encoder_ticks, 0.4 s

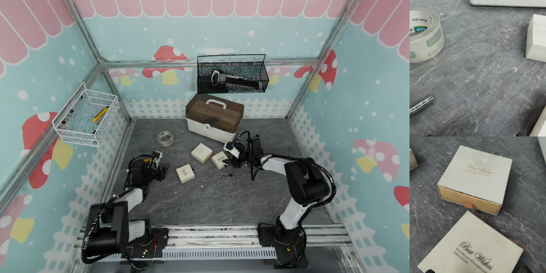R joints 17 101 51 7 -40 -37, 374 -86 78, 36 76 -54, 92 -37 8, 56. L joints 4 73 18 24 26 14, 328 260 79, 80 -36 -47, -40 -92 2, 55. Camera -124 46 887, 62 -1 -78, -1 -100 1
2238,3199,2625,2125,1593,1631,56,2095,2877,2247,2318,2339,2202,55

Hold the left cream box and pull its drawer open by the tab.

2317,3351,2879,1809,1497,1410,47,2109,2847,2267,2211,2447,2302,45
